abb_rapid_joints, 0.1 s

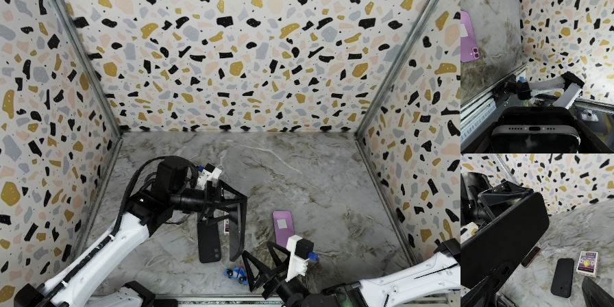R joints 105 57 31 15 68 43, 86 -19 269, 82 58 -6, 46 -71 -54, 92. L joints -29 64 56 -23 55 -65, 191 40 300, 3 -95 -30, 2 -30 95, 74. Camera -138 62 889, 65 -1 -76, 0 -100 1
T_ROB_R: MoveAbsJ [104.5,57.0,31.3,15.1,68.1,43.2], vmax, fine, tool0;
T_ROB_R: g_MoveTo 91.7;
T_ROB_L: MoveAbsJ [-29.1,64.3,55.7,-23.5,54.8,-64.7], vmax, fine, tool0;
T_ROB_L: g_MoveTo 73.9;

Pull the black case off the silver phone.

T_ROB_R: MoveAbsJ [97.6,59.5,29.2,26.1,53.3,51.7], vmax, fine, tool0;
T_ROB_R: g_MoveTo 92.4;
T_ROB_L: MoveAbsJ [-29.2,64.3,55.4,-23.3,54.6,-64.7], vmax, fine, tool0;
T_ROB_L: g_MoveTo 54.8;
